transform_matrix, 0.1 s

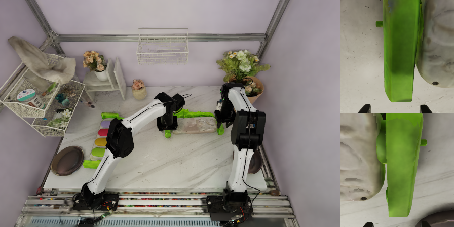R 373 -319 90, -19 -2 -98, 9 -100 0, 43. L 342 -16 87, 1 0 -100, 9 -100 0, 44. Camera -139 -46 894, 59 2 -81, 2 -100 -1
right matrix: 0.977 0.091 -0.195 0.373 0.089 -0.996 -0.017 -0.319 -0.195 -0.001 -0.981 0.090; gripper: 0.043
left matrix: 0.996 0.088 0.015 0.342 0.088 -0.996 0.005 -0.016 0.015 -0.004 -1.000 0.087; gripper: 0.044

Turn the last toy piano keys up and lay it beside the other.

right matrix: 0.972 0.084 -0.219 0.372 0.083 -0.996 -0.015 -0.320 -0.219 -0.003 -0.976 0.087
left matrix: 0.996 0.085 0.009 0.342 0.085 -0.996 0.007 -0.016 0.010 -0.006 -1.000 0.082; gripper: 0.043
